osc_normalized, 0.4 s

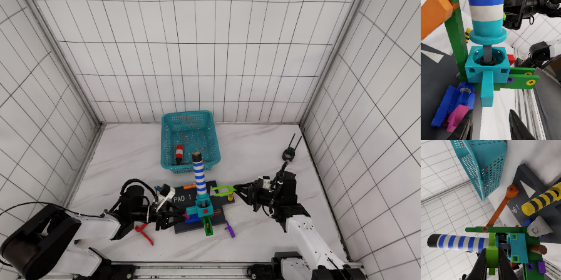R 255 -161 160, 46 82 -34, -48 -9 -87, 11. L 179 43 103, 5 -96 -27, -83 -19 53, 38. Camera -123 -60 886, 65 0 -76, 0 -100 0

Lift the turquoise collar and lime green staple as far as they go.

[-0.002, 0.002, -0.001, 0.002, 0.002, 0.004, 1.00, 0.011, -0.074, -0.009, -0.012, -0.002, 0.007, 0.20]
